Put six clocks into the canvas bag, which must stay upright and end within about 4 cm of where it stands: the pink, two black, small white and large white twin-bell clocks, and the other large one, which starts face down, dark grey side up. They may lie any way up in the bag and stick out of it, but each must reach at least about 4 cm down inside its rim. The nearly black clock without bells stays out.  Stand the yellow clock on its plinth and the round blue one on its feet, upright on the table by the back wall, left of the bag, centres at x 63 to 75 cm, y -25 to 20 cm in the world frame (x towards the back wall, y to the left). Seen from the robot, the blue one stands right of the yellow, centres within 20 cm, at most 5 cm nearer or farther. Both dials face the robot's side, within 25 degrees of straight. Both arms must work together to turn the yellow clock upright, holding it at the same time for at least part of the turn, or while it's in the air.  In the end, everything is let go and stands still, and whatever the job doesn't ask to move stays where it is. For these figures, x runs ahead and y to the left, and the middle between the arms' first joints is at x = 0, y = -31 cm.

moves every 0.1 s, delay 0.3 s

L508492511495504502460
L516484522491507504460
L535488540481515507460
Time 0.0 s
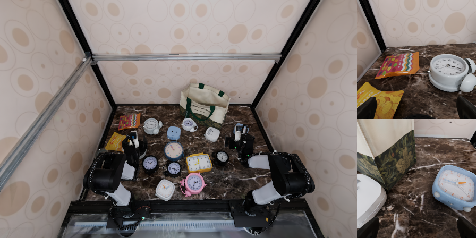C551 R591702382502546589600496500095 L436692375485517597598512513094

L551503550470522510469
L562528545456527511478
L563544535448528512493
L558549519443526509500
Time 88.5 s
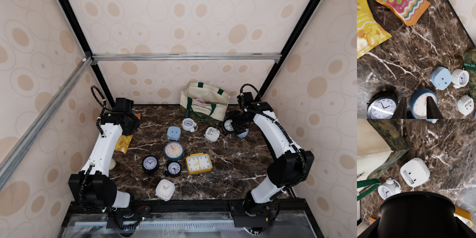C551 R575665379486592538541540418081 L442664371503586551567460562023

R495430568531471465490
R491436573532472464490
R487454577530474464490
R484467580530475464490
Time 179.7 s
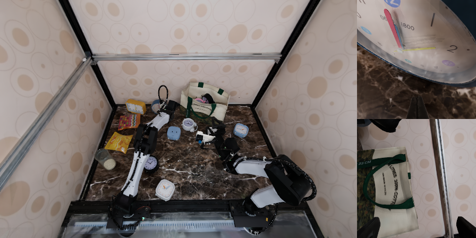C551 R544662380472491596520402497093 L472714434469572562591505540000

R471544533459492538500 L451431467521517502500
R474546530458494538500 L449436472525515504500
R477548525457497537500 L462440475529513504500
R480550521457499536500 L472439475531511504500
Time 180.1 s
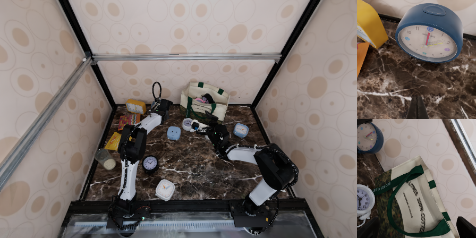C551 R535668394463508593550417526093 L464694420478568569596502529000

R484548516460501532500 L488450489525509502500
R486546512463502529500 L499460502519507501500
R490545506469502523500 L504471512513506500500
R493545501474502519500 L503483507507504500500
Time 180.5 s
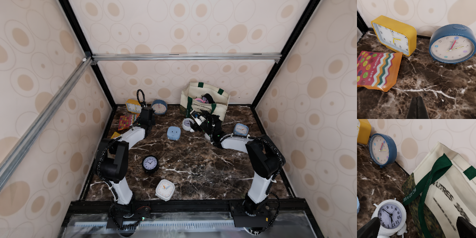C551 R528679405455527585572454552093 L449683406480553583597502522000

R496533497482502512500 L502489504504504500500
R497520496489501508500 L502491503503503500500
R497507498495500505500 L501492502503503500500
R497502499498499503500 L500493502
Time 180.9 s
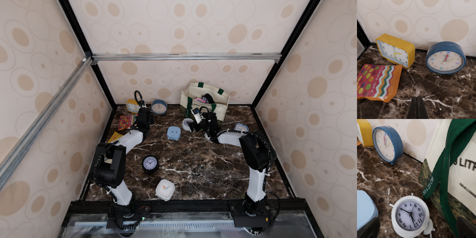C551 R525691408451540577580486558093 L449677407482543589598500520000

R498502499 L500495501
R498502500 L500496500
R499502500 L500497499
R499502500
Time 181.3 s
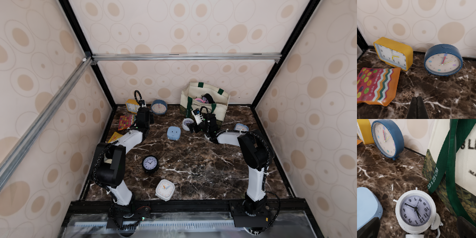C551 R525694408450543575581493558093 L449675408485541590599500517000

hold
hold
L500502500
hold
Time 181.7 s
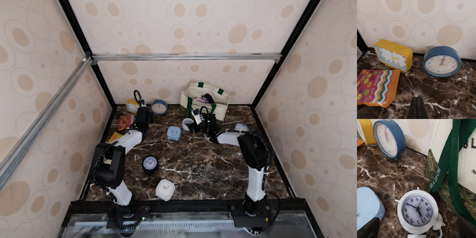C551 R525694407449543575581494559093 L449674408485540590599500516000

hold
R498509506500502500500 L500501500499499500540
R495518511500503500500 L500501500499499500540
R492525515500504500500 L500501500499499500540
R492526516500505500500 L500501500499499500521
R492522518502505500500 L500501500499500500513
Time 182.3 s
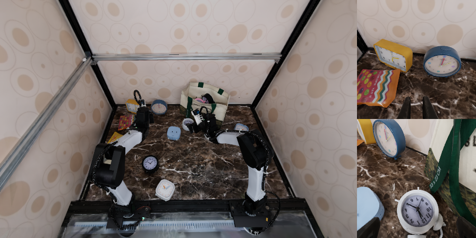C551 R524696408449543574581495559093 L449674408485540590599500516027

R490517519503504501500
R489513516504502501500
R489512513503501501500
R491510509
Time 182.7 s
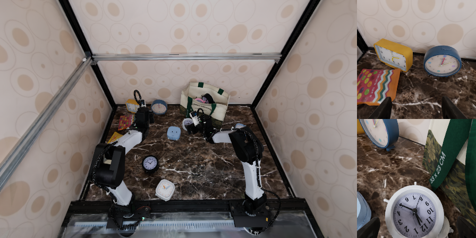C551 R523707413452546575583496556093 L449674407485541590599500516059

R491509508 L500498501
R493504504 L500498501
R494500502 L500498501
R495497500 L500498501
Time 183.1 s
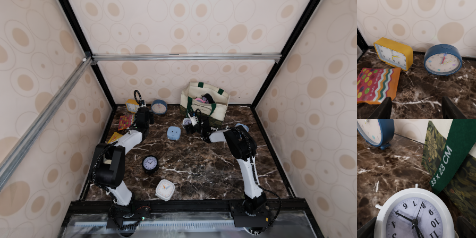C551 R521712418452545576583496555093 L449675407485541590599500516059

R495496500 L500498501
R496497500
R496498499
R496498499
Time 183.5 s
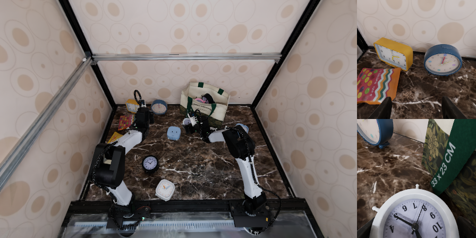C551 R520713419452544576583496555093 L449675407485541590599500516059

R497499499
hold
hold
hold
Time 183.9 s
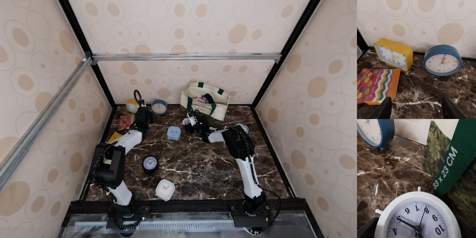C551 R519713419452543576583495555093 L449675407485541590599500516059

hold
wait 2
R501501500500500500460
R501501500500500500460
R501501500500500500460
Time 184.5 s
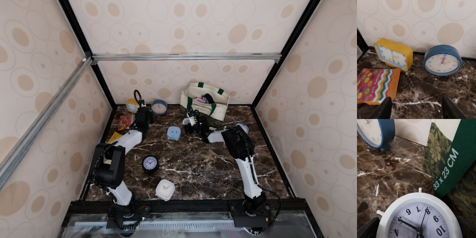C551 R519712419452543577584495555093 L449675407485541590599500516059

R501501500500500500460
R500501500500500500460
R501501500
hold
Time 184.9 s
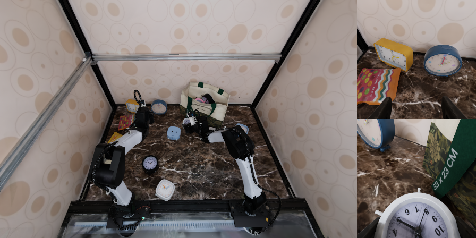C551 R519712419453543577584495554085 L449675407485541590599500516059

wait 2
R499485495499500500490
R497469490
R510456469494501501490
R522444449490502503490
R530430436488504509490
R530423435487506514490
R523420447487506519490
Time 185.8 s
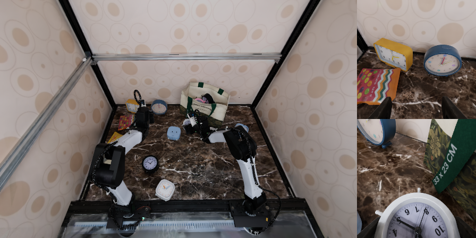C551 R521710413454548575584497554085 L449675407485541590599500516059

R517422459485506522490
R505420481485506526490
R498417499485506528490
R492409518488506529490
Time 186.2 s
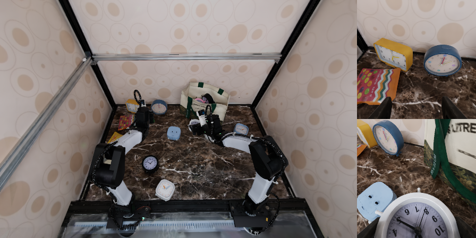C551 R529686396452548573586513549085 L449675407485541590599500516059

R489406525491506529490
R489417532492505527490
R489433536491504525490
R492447542490503523490
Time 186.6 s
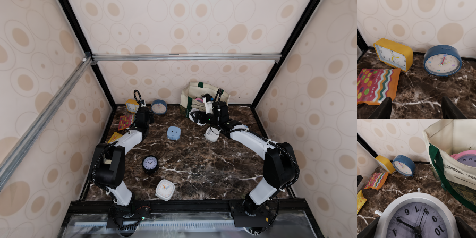C551 R528659399444541573582540540085 L449675407485541590599500516059

R494451547491504522490
R499459553494504521490
R502468556495504521490
R508492554495504518490
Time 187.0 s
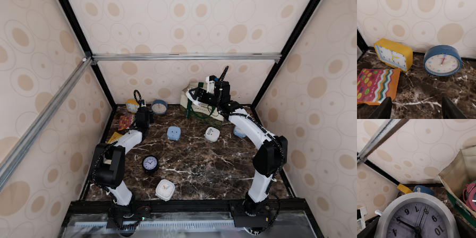C551 R524636415440528575571562534085 L449674407485541590599500516059

R512511552495504516490
R514525543494504513490
R514524538496504511490
R511520525498502507490
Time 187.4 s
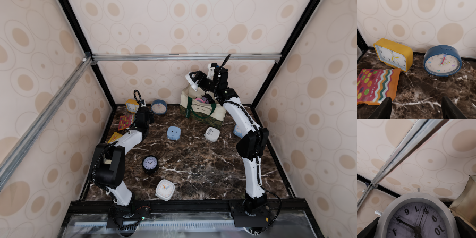C551 R524629436440517578559576528085 L449674407485541590599500516059

R509514516500500504490
R506510507500499501490
R504511503500498499490
R503517503499497497490
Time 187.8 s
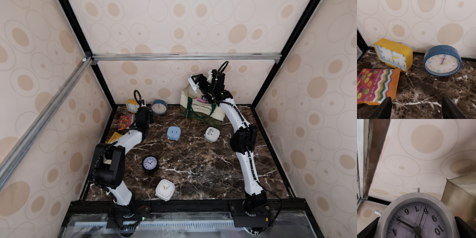C551 R528646450443521580554583516085 L449674407485541590599500516059

R503523503497497496490
R504523504497497496490
R504522503497497495490
R504509501499498496490
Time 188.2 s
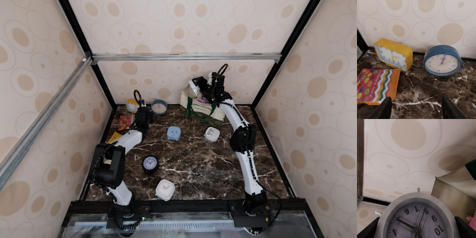C551 R530652452443524579554583513085 L449674407485541590599500516059

R502495498502498497490
R501485497504498498490
R501482497505498499490
R501482497505498499490
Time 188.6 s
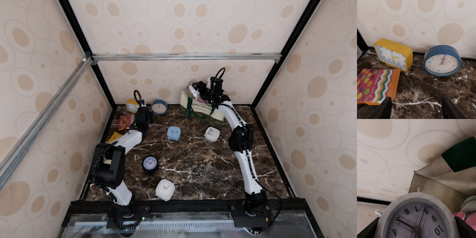C551 R531663453443531576556582508085 L449674407485541590599500516059

R501482497505498499490
R501482497504498499490
R501482497504499499490
R502483498503499500490
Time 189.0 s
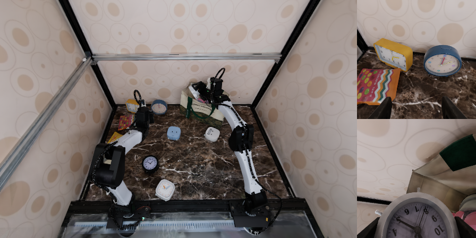C551 R530663453443532576557582508085 L449674407485541590599500516059

R502484498
R501484498
R501489498
R500494498
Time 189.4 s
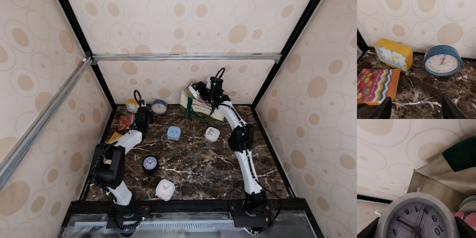C551 R530662453442531576558581511085 L449674407485541590599500516059

R500498498
R500498499
R500497499
R500496499
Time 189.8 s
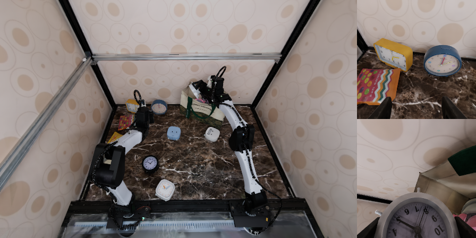C551 R531660453442530576557581512085 L449674407485541590599500516059

R499497499
R499498500
hold
R500503501
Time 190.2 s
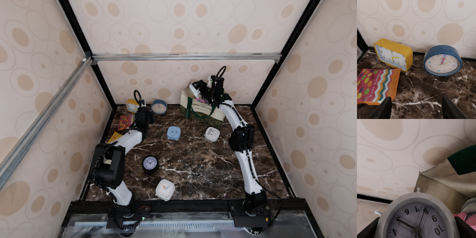C551 R531659453442530576557581512085 L449674407485541590599500516059

R500504501
R500504501
R500504501
R500504501
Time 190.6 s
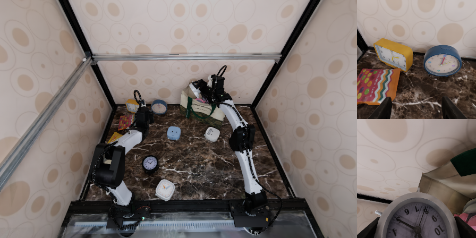C551 R531658452442529576557581513085 L449674407485541590599500516059

R498507500
R497509500
R496512500498500499490
R497510500
R497509501499500499490
R497510501
R496512500499499498490
R494515500
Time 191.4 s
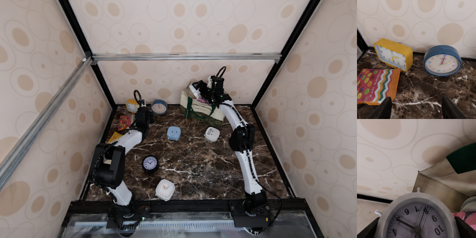C551 R531660452442531576558581511085 L449674407485541590599500516059

R493518500498499497490
R492520500497499497490
R491522500497498497490
R491523500497498497490
R490527500497498497490
R489531500496498497490
R488534500495498497490
R487537500495498496490
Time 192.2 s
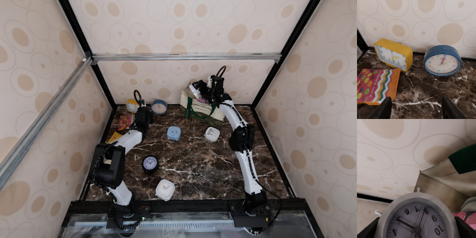C551 R531660452442531576558580512085 L449674407485541590599500516059

R488540500494498496490
R489540501494498496490
R491540502494499496490
R493539502494499496490
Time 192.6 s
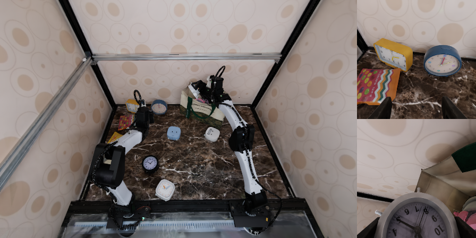C551 R529660452441531575558580513085 L449674407485541590599500516059

R493537502494499497490
R493535502495499497490
R493534503495499497490
R494531502496499497490
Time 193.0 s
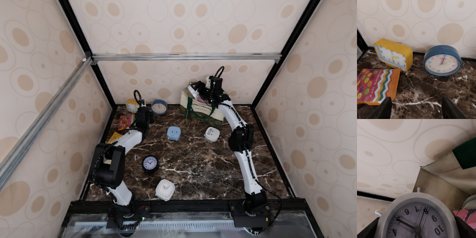C551 R529661451441532574559580512085 L449674407485541590599500516059

R496521501497500498490
R499507500
R500498500
R500498500
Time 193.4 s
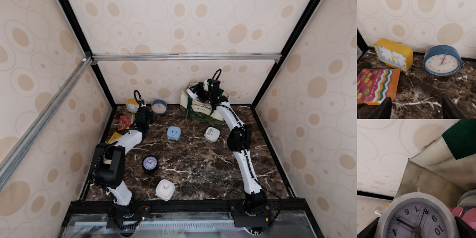C551 R527669452441536572561579510085 L449674407485541590599500516059

R500498500
R500498500
R500498499
R500497499
R500496499
R499490499
R498489499
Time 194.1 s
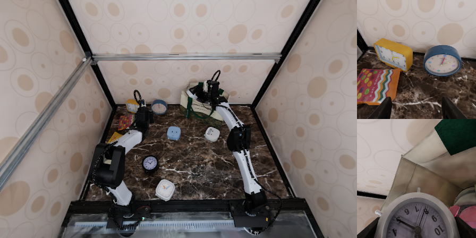C551 R527672452442538572562578508085 L449674407485541590599500516059

R499489499
R499489499
R499490499
R499490499
R499490499
R499490499
R499492499
R500495499
R500496499
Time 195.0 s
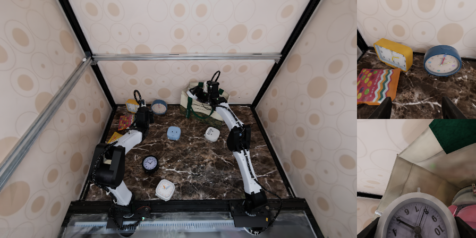C551 R527672452442538572562578508085 L449674407485541590599500516059

R500496499
R501497500
hold
hold
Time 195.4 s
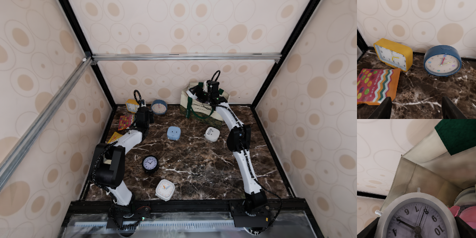C551 R527671452442537572561578509085 L449674407485541590599500516059

hold
hold
R501501500499500500514
R501501500499500500509
R501502500499500500509
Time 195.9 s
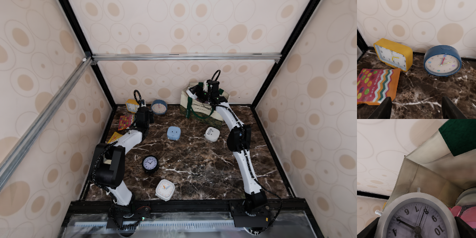C551 R527670452442537572561578510085 L449674407485541590599500516059

R501507500
R501508500
R501508500
R501508500
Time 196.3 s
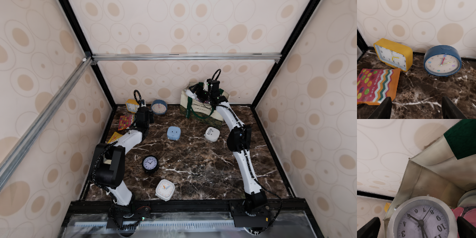C551 R527668452441535573561579511093 L449674407485541590599500516059

R501507501
R500506501
R500506501
R510488496503500498500
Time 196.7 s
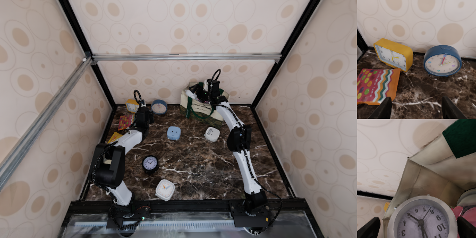C551 R527668452442536573561579510093 L449674407485541590599500516059

R521471491506500496500
R539450492515499488500
R553423496527497482500
R552423489531496475500
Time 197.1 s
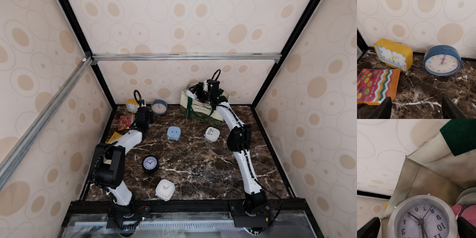C551 R527670451442538572562578508093 L449674407485541590599500516059

R542442478527495470500
R520466455518495467500
R503477438512494466500
R499496436502499474500
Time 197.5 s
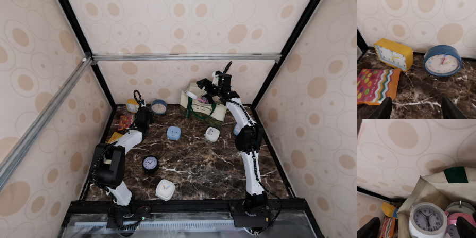C551 R542650447445531577572565525093 L449674407485541590599500516059

R501505442496504483500
R506515467494506490500
R509523488494507493500
R509524501495505494500
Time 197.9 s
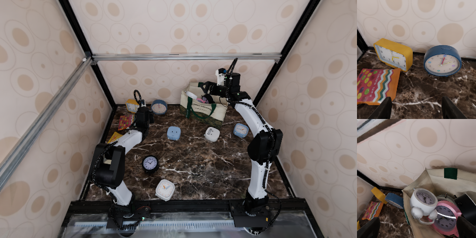C551 R543639428448536578583542536093 L449674407485541590599500516059

R507524502495504495500
R505520502496503496500
R505519502496503496500
R504517501496502496500
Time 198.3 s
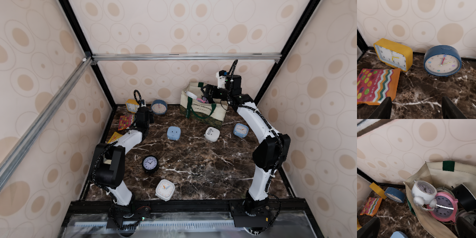C551 R544639422452539579586539533093 L449674407485541590599500516059

R502512501497501497500
R500509501
R499507502
R499506502
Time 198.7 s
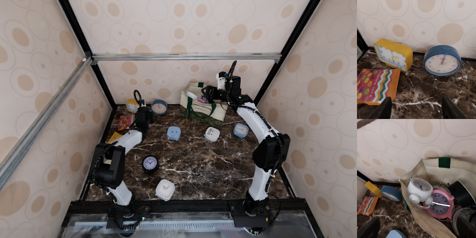C551 R545642422455542579588537530093 L449674407485541590599500516059

R499505502
R499504501
R499501501
hold
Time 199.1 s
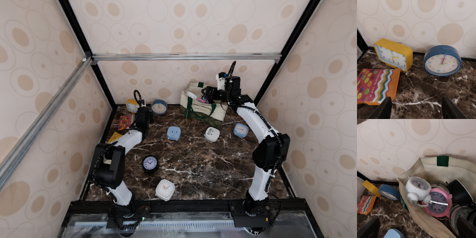C551 R546643422456543578588536530093 L449674407485541590599500516059

R499498500
R499498500
R499497500
R500497500
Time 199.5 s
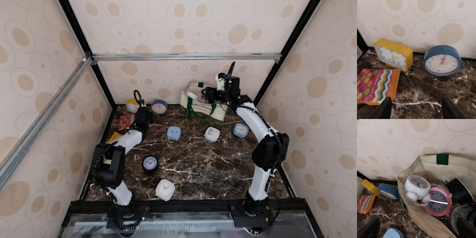C551 R546644422456544578588536529093 L449674407485541590599500516059

R500498500
R500498500
R500498500
R500498500
